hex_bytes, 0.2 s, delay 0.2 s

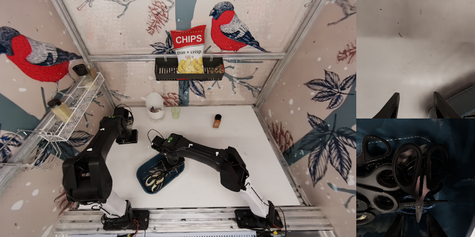R -29 738 279, 0 100 -1, 86 0 51, 28. L -266 673 400, 0 98 22, 100 -2 8, 43. Camera 796, -1 77 64, 100 1 0

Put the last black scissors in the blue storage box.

81F9AC6F08408A0900A8E8008008008008008007DE
